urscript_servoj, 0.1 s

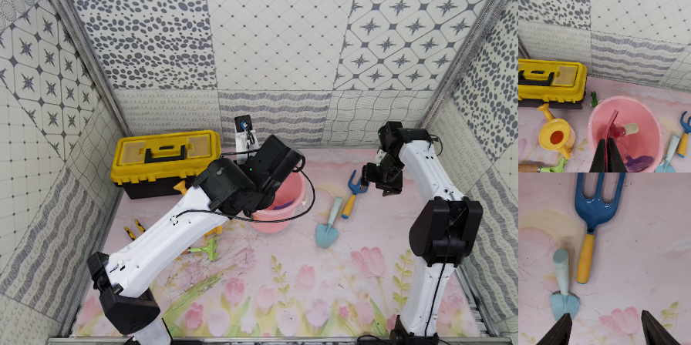R joints -2 119 115 -81 -2 14, 425 -305 141, 8 4 -100, -26 -96 -6, 67. L joints -55 96 116 -67 -52 -44, 340 79 384, 87 13 -48, 18 -98 7, 4. Camera -108 56 889, 63 0 -78, 0 -100 0
servoj([-0.0401, 2.0842, 2.0082, -1.4056, -0.0301, 0.2394]) # right
rq_move(71) # right
servoj([-0.9584, 1.6700, 2.0286, -1.1694, -0.9096, -0.7733]) # left
rq_move(244) # left

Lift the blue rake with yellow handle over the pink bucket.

servoj([-0.0975, 2.3411, 2.2885, -1.5396, 0.0070, 0.3821]) # right
rq_move(68) # right
servoj([-0.9724, 1.6998, 2.0267, -1.2026, -0.9592, -0.7793]) # left
rq_move(255) # left
